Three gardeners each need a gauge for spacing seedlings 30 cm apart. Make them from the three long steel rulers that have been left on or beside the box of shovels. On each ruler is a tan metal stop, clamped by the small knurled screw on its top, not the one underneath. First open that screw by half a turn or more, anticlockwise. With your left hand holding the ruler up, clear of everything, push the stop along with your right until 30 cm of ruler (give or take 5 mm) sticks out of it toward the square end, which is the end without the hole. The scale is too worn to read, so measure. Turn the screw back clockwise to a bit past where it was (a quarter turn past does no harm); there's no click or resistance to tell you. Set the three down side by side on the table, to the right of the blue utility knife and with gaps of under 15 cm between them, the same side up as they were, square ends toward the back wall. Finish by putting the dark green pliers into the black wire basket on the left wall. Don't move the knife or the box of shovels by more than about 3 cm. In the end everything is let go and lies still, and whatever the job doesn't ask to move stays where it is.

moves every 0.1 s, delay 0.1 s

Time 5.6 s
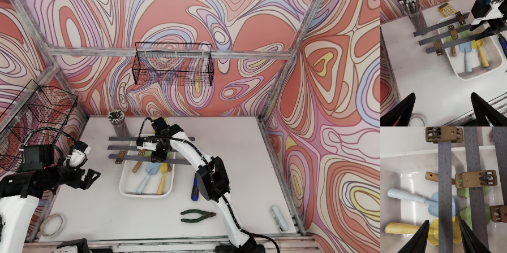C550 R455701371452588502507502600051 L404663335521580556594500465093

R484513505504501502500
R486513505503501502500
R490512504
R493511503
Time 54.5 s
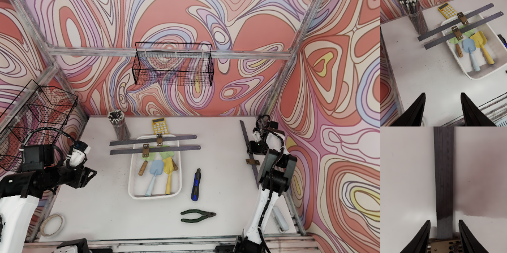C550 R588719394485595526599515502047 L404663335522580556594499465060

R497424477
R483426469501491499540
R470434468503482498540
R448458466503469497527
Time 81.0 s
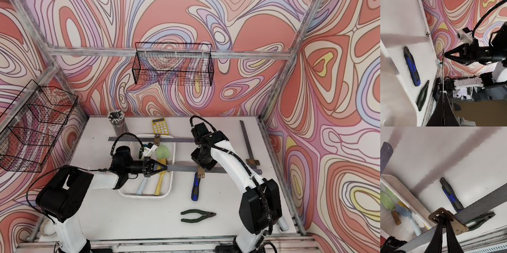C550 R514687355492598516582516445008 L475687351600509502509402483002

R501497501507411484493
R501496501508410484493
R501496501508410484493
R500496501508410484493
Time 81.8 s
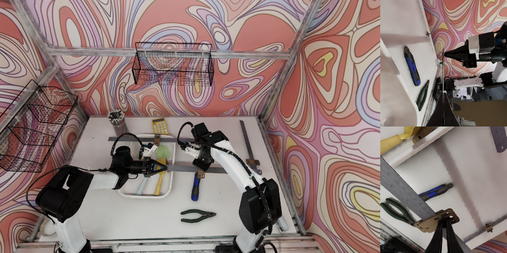C550 R514687355493598517543488589008 L475687351600509502509402483002

R500496501506431488493
R500496501504452492493
R500496501503470495493
R499496501502484498493
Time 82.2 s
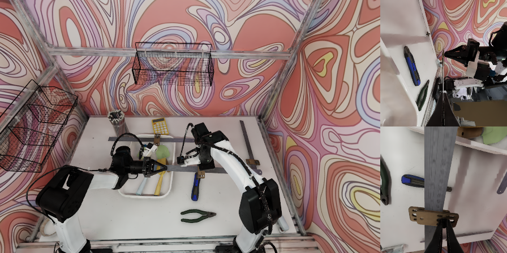C550 R514687355493598517482482597008 L475687351600509502509402483002

R499496501501492499493
R500496501501496500493
R500496501
R499496501
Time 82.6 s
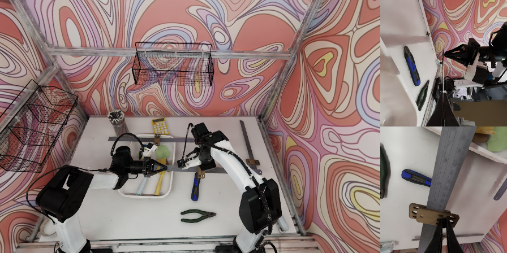C550 R514687355493598517471482594008 L475687351600509502509402483002

R499496501
R500496500
R500497500
R499497500
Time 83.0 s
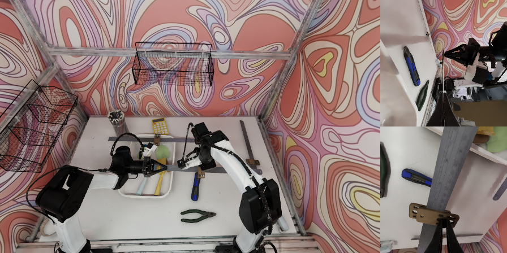C550 R514687356493598517471482594008 L475687351600508502509402483002

R499498500
R499498500
R499498500
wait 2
R499498500500500500514
R500498500500500500510
R500497500500500500507
R500499499 L500502502497498501499
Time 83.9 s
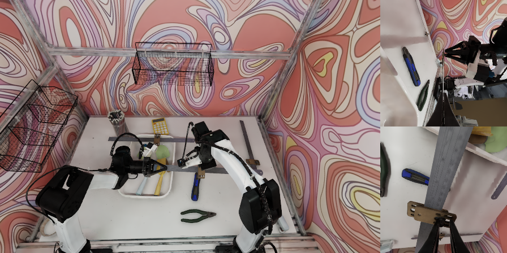C550 R514686356493598517471481594018 L475686351600508502508402480002

R500496499500503501500 L500502502497498501499
R500494499500506501500 L500502502496498501499
R499494500499523504540 L500502502497498501499
R499495501498539507540 L500502502497498501499
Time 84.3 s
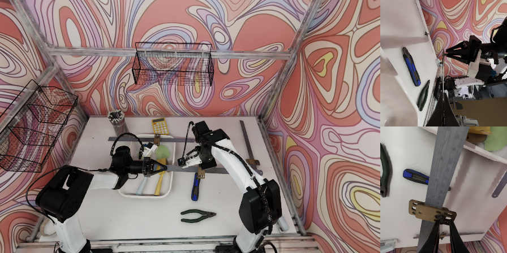C550 R514685356493598517475482595026 L475686351600508501508402480002

R499497501496557510528 L500501502498498500499
R500500501494569512508 L500500502
R500501502493577514500 L500500502
R499503503493581515500
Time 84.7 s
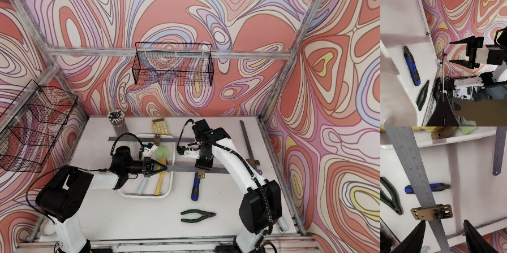C550 R514683356492598518527484595063 L475687351600509502509402483002

R498505503493580514500
R497506503492577514500
R497507503493567512500
R497509503494557510500
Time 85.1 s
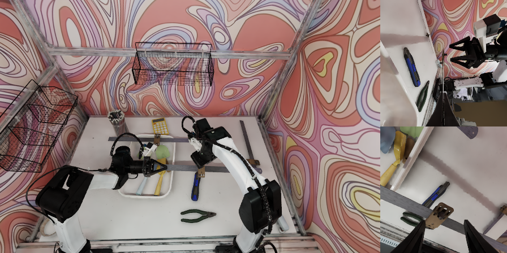C550 R514682357492598518586498551063 L475686351600508503509402482002

R498512502495543507500
R498513503496534505500
R498517503497522503500
R498521503498513501500
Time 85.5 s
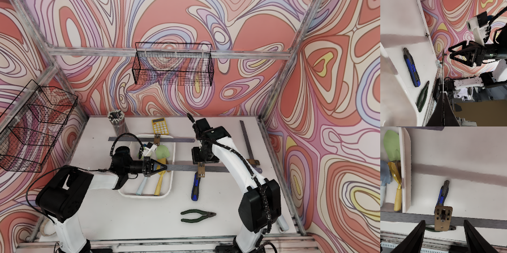C550 R514682357492598517599507510063 L475686351600508503508402481002

R498523503498507500500
R498522504499503499500
R498519504
R498516504
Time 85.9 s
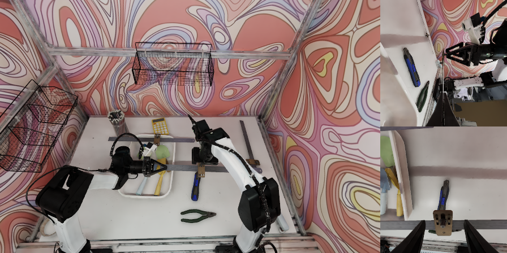C550 R514685357492598517600508501063 L475686351600508503508402481002

R499514503
R499513502
R499513502
R499513501
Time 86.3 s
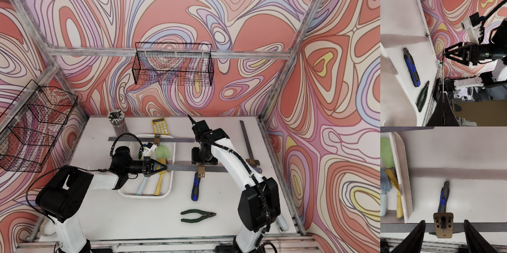C550 R514686358492598517600508501063 L475686351600508503508402481002

R499511501
R499507501
R500502501
hold
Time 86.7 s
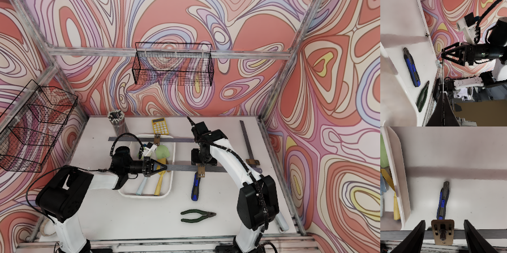C550 R514689358492598516600508501063 L475686351600508503508402481002

hold
hold
hold
R501499499500500500461
R501499499500500500461
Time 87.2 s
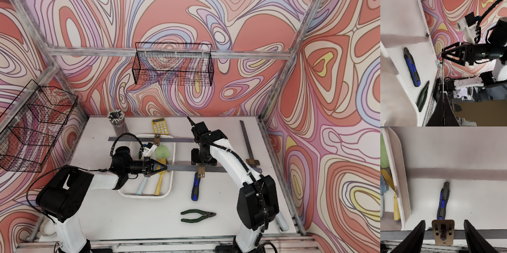C550 R514689358492598516600508501055 L475687351600508503509402482002

R501499500500500500479
R501499499500500500494
R507500499500500500494
R514500499500500500494
R528501499501499500504
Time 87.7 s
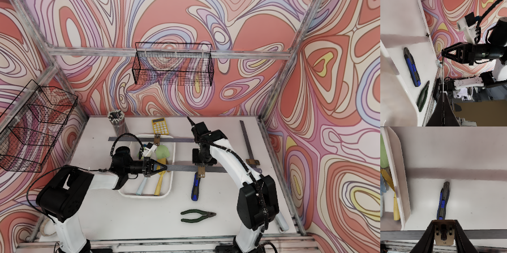C550 R514690358492598516600508501032 L475687351600508503509402482002

R541499500 L500497500
R550497501503499499500 L500495500
R552496501504498499500 L500495500
R552496501504498499500 L500495500
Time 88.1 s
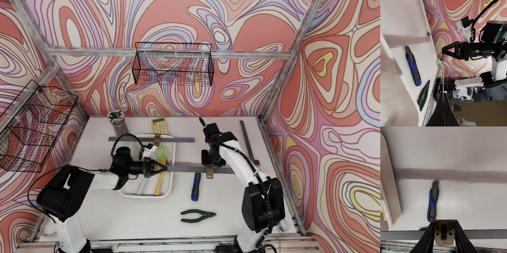C550 R525692358492599515600508501032 L475688351600509503509402483002

R552495501505498499500 L500495500
R543495502504498499500 L500495500
R535494502504498499500 L500495500
R523494503504498499500 L500496500
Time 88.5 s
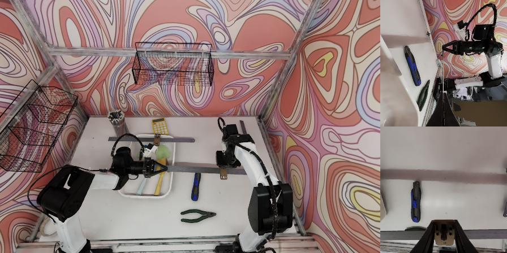C550 R540693358492599515600508500032 L475688351600509503509402483002

R516493502504498499500 L500496500
R510493502504498499500 L500496500
R507493502504498499500 L500496500
R505492502504498499500 L500496500
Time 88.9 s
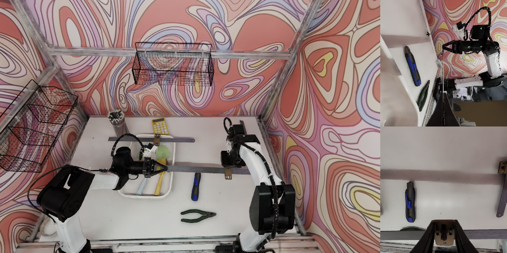C550 R545694358492599515600508500032 L475688351600509503509402483002

R504492502504498499500 L500496500
R503493502504498499500 L500497500
R503493502504498499500 L500497500
R503494502503498499500 L500498500
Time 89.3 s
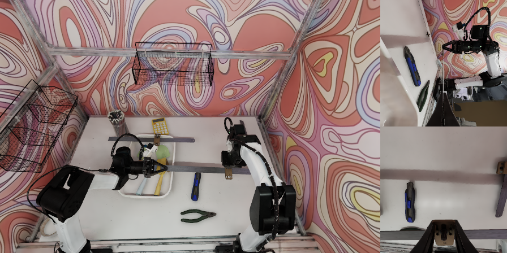C550 R545693358492598516600508501032 L475687351600509503509402482002

R502496502
R501498502
R500498502
R500498502
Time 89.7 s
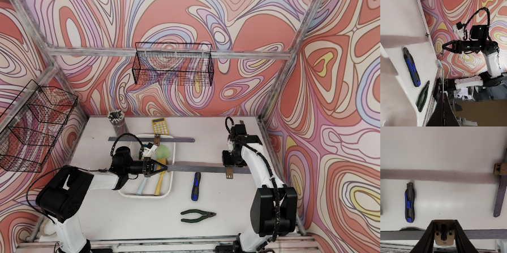C550 R546692359492598517600508501032 L475686351600508503509402481002

R500498501
R500498501
R500499501
R499499501
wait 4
R500499500500500500527
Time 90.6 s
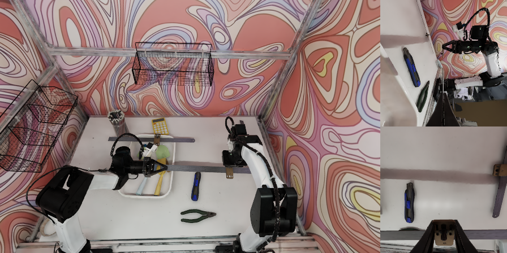C550 R546692359492598518600507502032 L475686351600508503509402481002

R500498500500501500527
R499499500500503501517
R498499500500505503500 L500503502
R498496500500505503500 L500503504
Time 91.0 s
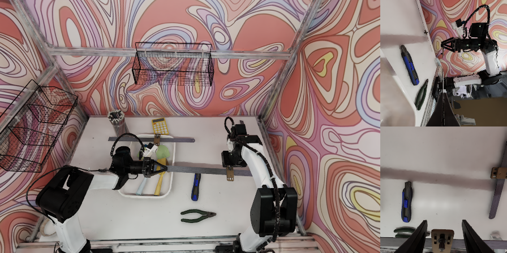C550 R547692359494598518600505506057 L475686350600507500507402482002

R498494499500505503500 L500503504
R498488497500504502500 L500503504
R499483495499503502500 L500503503
R499483493499492500500 L500502502
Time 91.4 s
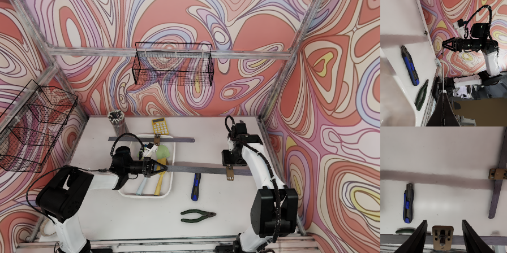C550 R547690360494598520600505505057 L475686350600508501508402482002

R499485491499482498500 L500502501
R499493490500460493500
R499498490501442489500
R499501491502428486500
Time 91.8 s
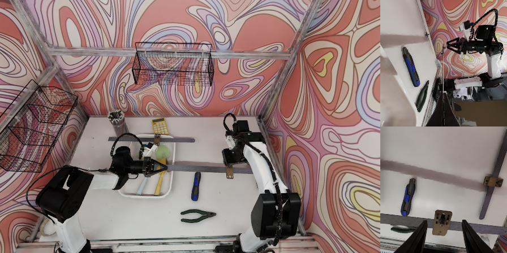C550 R547685359494597522596500526057 L475686351600508503508402482002

R499501491503420484500
R499502491504416483500
R499503491504414482500
R499505490503414482500
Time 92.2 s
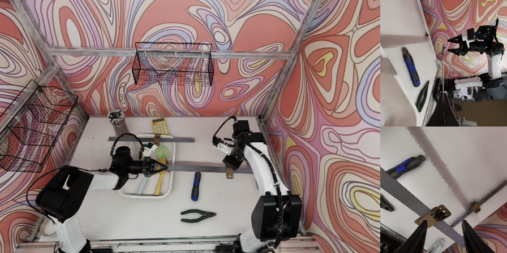C550 R547684358494597523551484584057 L475686351600508503508402481002

R498508489503415482500
R498512490501428485475
R498515491500441488475
R498516494499462492486
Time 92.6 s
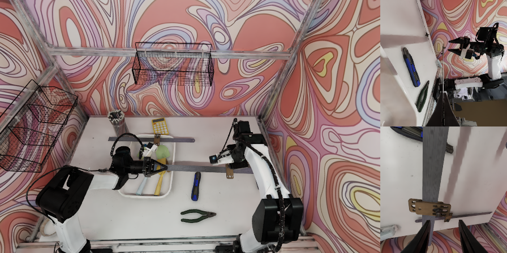C550 R547684357494597523475476594040 L475686351600508503508402481002

R497518495498478496500
R497517496497489499500
R498516496497495500500
R498513495496498501500
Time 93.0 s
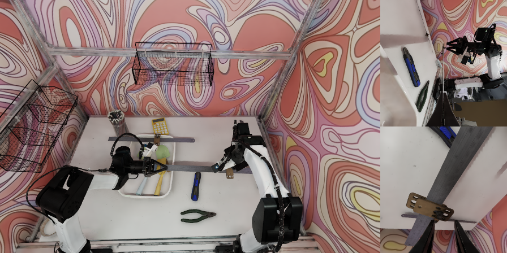C550 R547686358493597524452476584033 L475686351600508503508402481002

R498513494496500501500
R498511493495500501500
R498511493495500501500
R499511492495501501500
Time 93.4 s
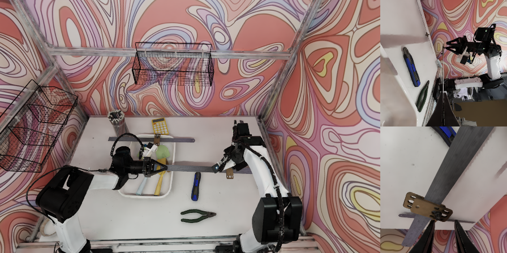C550 R547686358493597525450475583033 L475686351600508503509402481002

R499511492495501501500
R499510493495501501500
R498507495496501501500
R498505497497501501500
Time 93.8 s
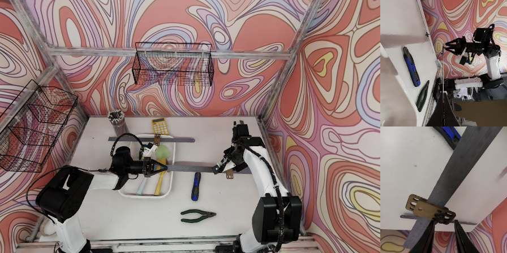C550 R547688357494597523450477584033 L475686351600508503509402482002

R499505497497501501500
R499505497
R499504497
R499502498
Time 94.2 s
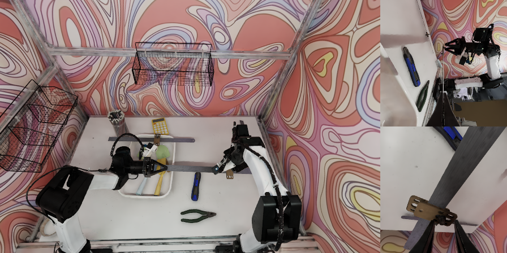C550 R547689357494597522451478584033 L475686351600508503509402482002

hold
hold
hold
hold
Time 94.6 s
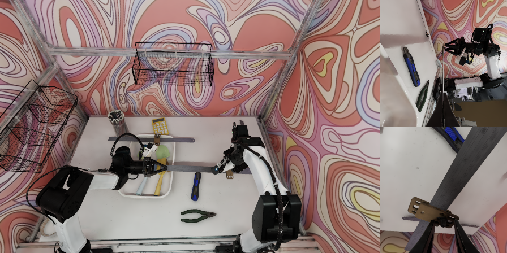C550 R546689356493598521451479585033 L475686351600508503509402482002

R500500499500500500467
R500500498500500500467
R500500498500500500487
R500499498501500500493
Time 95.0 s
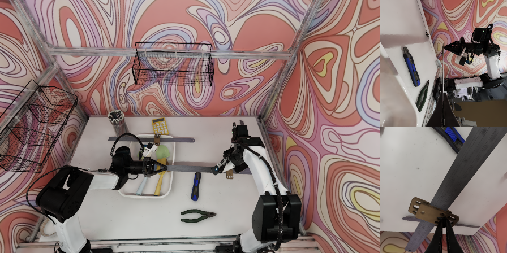C550 R546689356493598520451479585008 L475687351600508503509402482002

R500499499501500500493
R500498499501500500493
R500497500501510502493 L500498501
R500497500500520504493 L500498501
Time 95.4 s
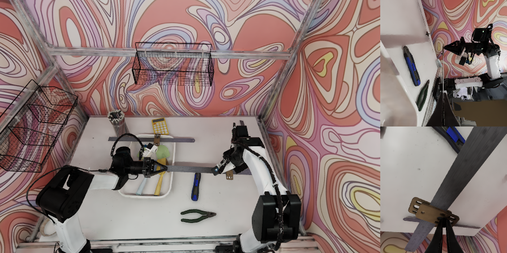C550 R546690355493598519452479585008 L475687351600508502509402482002

R500497500498541508493 L500498501
R501497500497558512493 L500498501
R501497500496572515493 L500498501
R500497501496580516493
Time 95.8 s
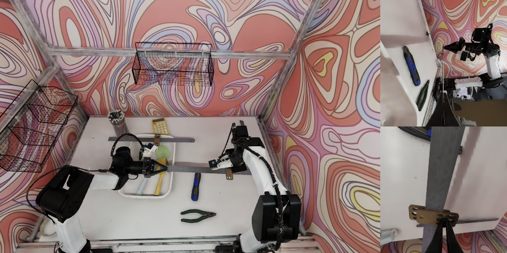C550 R546690355493598519488480597008 L475687351600508502509402482002

R499497501496584517493 L500498501
R500497501496586518493
R501497502495587518493
R500496502496588518493
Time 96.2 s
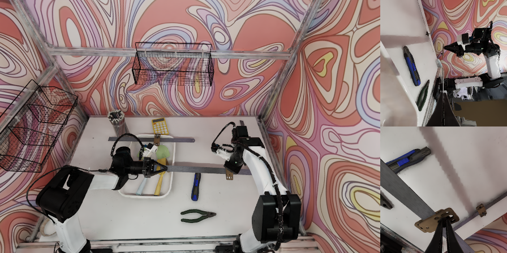C550 R546690355493598519563490577008 L475687351600508502509402482002

R500496502496588518493 L500498501
R500496502496588517493
R501496503496588517493
R501496503496588517493 L500498501
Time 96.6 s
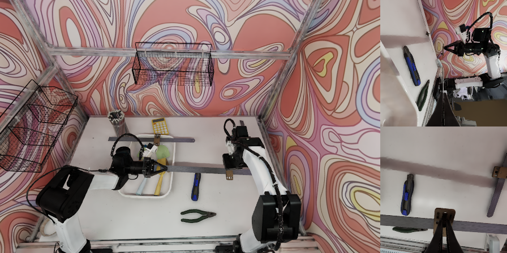C550 R546690355492598518600507504008 L475687351600508502509402482002

R502496503496578515493
R502496503497568513493
R502496503499547508493
R501496503500530505493
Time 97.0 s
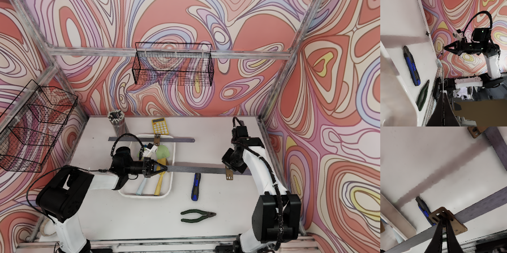C550 R546690355492598518575518436008 L475687350600508502509402482002

R501496503501516502493
R502496503502508500493
R502496503502504499493
R502496503503502499493
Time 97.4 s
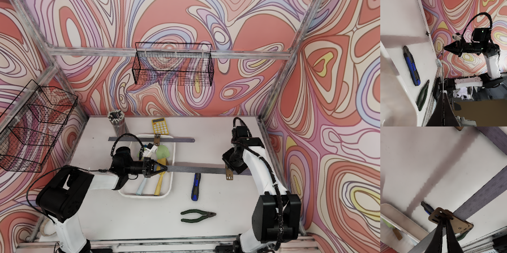C550 R546690355492598518561519423008 L475687350600508502509402482002

R502496503
R502496503
R502496502
R502496501
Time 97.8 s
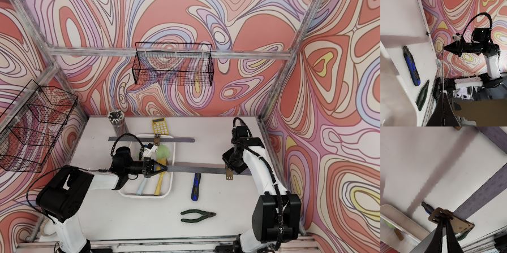C550 R546690355492598518560519422008 L475687350600508502509402482002

R501497501
R501498501
hold
hold
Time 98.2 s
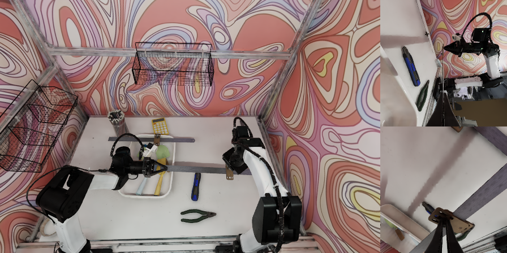C550 R546689355492598519560520422008 L475686351600508502508402481002

hold
R501500501499510502493
R501500501499520504493
R500500501497542509493
R500500501496559512493
R500500501495571515493
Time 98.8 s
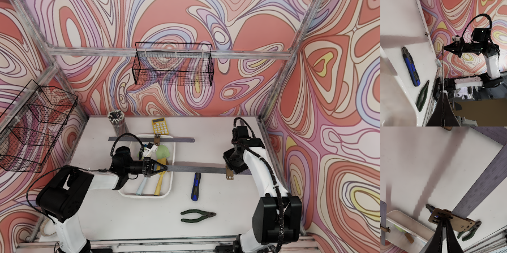C550 R546689355492598520541521411008 L475686351600508502508402481002

R500500501494575516493
R501500500495562513493
R501500500496548510493
R500500500497530506493
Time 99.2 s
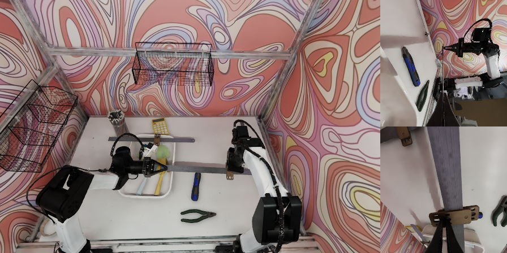C550 R546689355492598520478518404008 L475686351600508502508402481002

R500500500498518504493
R500500500499510502493
R501500500499506501493
R500500500499503500493
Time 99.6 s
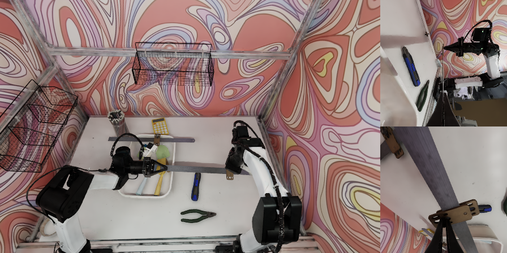C550 R546689355492598520460515409008 L475686351600508502508402481002

hold
hold
R501500500500501500514
R501500501500501500510
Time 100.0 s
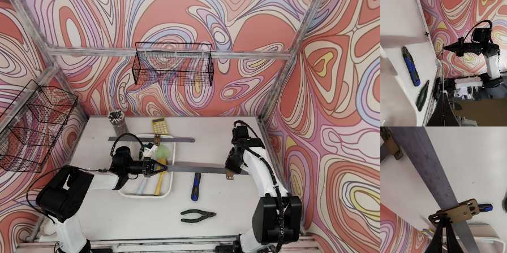C550 R546689355492598520458515410008 L475686351600508502508402481002

R501498501500500500508
R500497499
R500493498 L501497499503502499499
R500489497 L501497499503502499499
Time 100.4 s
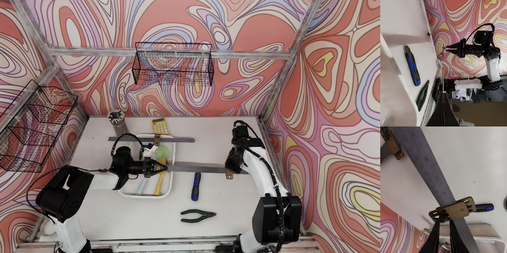C550 R546689355492597521458515411018 L475687351600509503510402485002

R501483496500495499534 L501497499503502499499
R501480494500490498534 L500498498503502500499
R498482492501472496519 L500499498
R495486490502455494500 L500499498
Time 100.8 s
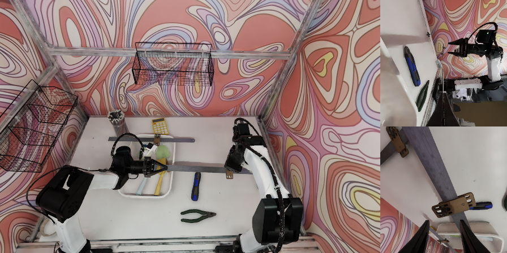C550 R546685356492597522462517409050 L475687351600509503509402484002

R492492490505437491500
R489496491506425490500
R487497492509417490500
R485499492510413490500
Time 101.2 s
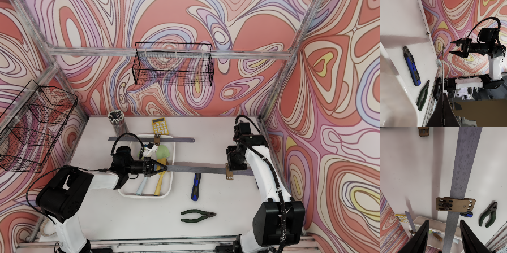C550 R545683355490597522516523404051 L475687351600509502509402482002

R485500492512411490500
R484502491513411489500
R484503492515411489500
R483502493517411490500
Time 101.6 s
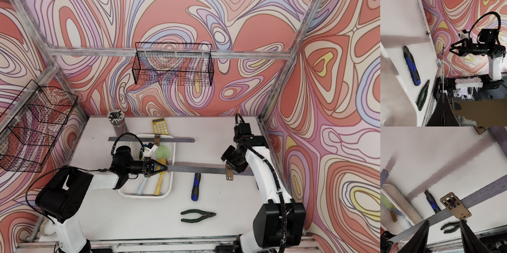C550 R543683353484597521583524449051 L475687351600509502509402482002

R483501493518411490500
R483500495520411491500
R482500495523411491500
R481500496524411492500
